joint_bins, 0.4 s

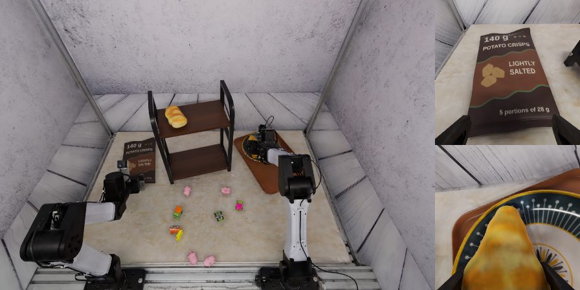R joints 3 132 90 1 -9 8, 599 -255 48, 74 18 -65, 5 -98 -21, 70. L joints 2 89 25 34 -5 -1, 388 333 86, 87 11 -48, 11 -99 -4, 87. Camera -130 -59 886, 66 0 -75, -1 -100 -1

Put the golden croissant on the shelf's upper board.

144 58 64 148 159 141 189 128 128 128 128 128 128 255
